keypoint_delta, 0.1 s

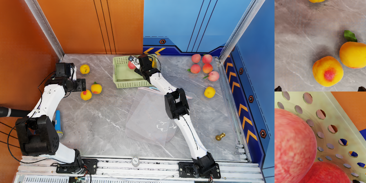R 20 893 748, -16 57 81, 58 -60 54, 69. L -344 788 508, -4 85 52, 100 0 8, 82. Camera 933, -1 86 51, 100 1 0

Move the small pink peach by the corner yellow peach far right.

R500499500501498501496503497 L500492496504496506495497504
